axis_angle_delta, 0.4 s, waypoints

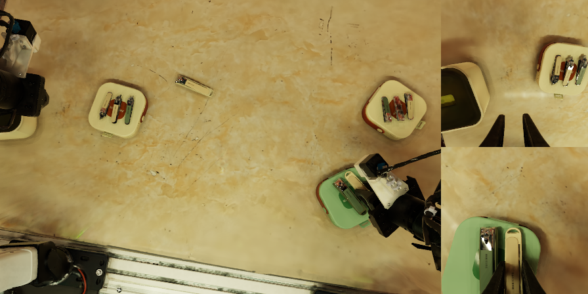R 239 -276 46, 34 39 -85, 75 -66 -1, 17. L 299 360 139, 18 0 -98, 0 -100 0, 19. Camera 150 0 767, 18 3 -98, 16 -99 0

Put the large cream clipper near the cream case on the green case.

right rotation: -0.09 -0.97 0.24 0.1; gripper: 3.2
left position: 0.0 0.0 0.0; gripper: 2.0
